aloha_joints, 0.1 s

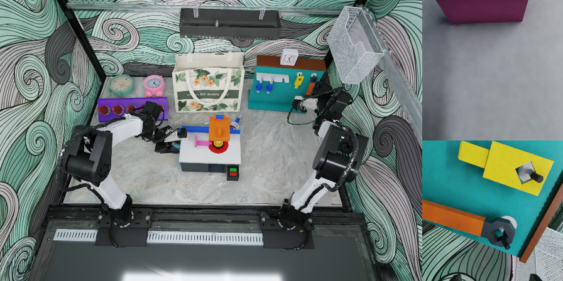R joints -23 101 56 34 -19 -113, 488 -459 217, 98 -7 -18, 19 31 93, 50. L joints -16 95 55 -37 36 73, 278 126 80, 2 -61 -79, -100 3 -5, 44. Camera -194 -12 931, 51 0 -86, 1 -100 1
[-0.275, 1.656, 0.956, -0.642, 0.623, 1.275, 0.46, -0.403, 1.764, 0.971, 0.586, -0.333, -1.964, 0.52]

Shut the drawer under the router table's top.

[-0.298, 1.686, 0.963, -0.626, 0.652, 1.227, 0.46, -0.403, 1.764, 0.971, 0.586, -0.333, -1.964, 0.53]
